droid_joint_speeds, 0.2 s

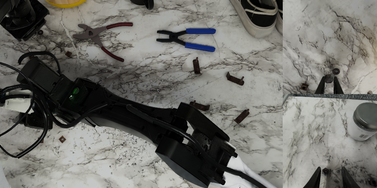R joints 62 150 125 -17 -23 -21, 251 314 40, -2 77 -63, 100 5 3, 34. L joints -1 132 108 -58 -5 -50, 480 310 33, 14 8 -99, 75 -66 6, 14. Camera -1 9 858, 35 2 -94, 1 -100 -1

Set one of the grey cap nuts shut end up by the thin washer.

[0.00, 0.06, 0.01, -0.01, -0.02, -0.01, 0.60, 0.00, -0.01, 0.00, 0.01, 0.00, 0.02, 1.00]
